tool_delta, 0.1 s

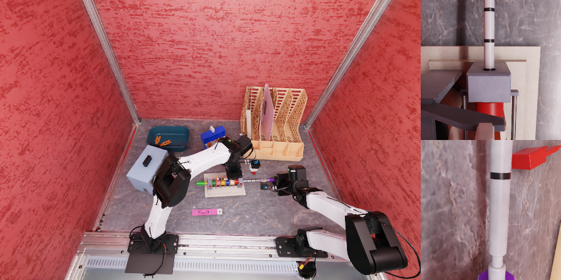R 336 821 416, -21 74 64, -5 -66 75, 18. L 132 758 403, 24 97 3, 7 1 -100, 15. Camera 872, 2 77 63, 100 -2 0

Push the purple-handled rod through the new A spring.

R503503497500500501497 L500500500500500500485
